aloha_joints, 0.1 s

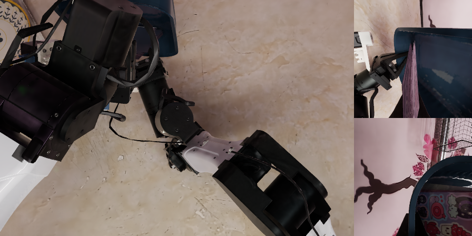R joints 41 145 82 82 23 -107, 504 57 151, 91 30 30, -34 9 94, 3. L joints -35 107 111 -55 -15 -109, 422 68 272, 66 -12 -74, 73 -14 67, 9. Camera 158 -3 761, 29 -1 -96, -6 -100 0
[-0.611, 1.864, 1.939, -0.957, -0.269, -1.896, 0.10, 0.709, 2.538, 1.430, 1.428, 0.394, -1.874, 0.04]

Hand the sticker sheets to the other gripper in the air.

[-0.608, 1.868, 1.944, -0.974, -0.268, -1.896, 0.04, 0.709, 2.538, 1.430, 1.428, 0.394, -1.873, 0.00]
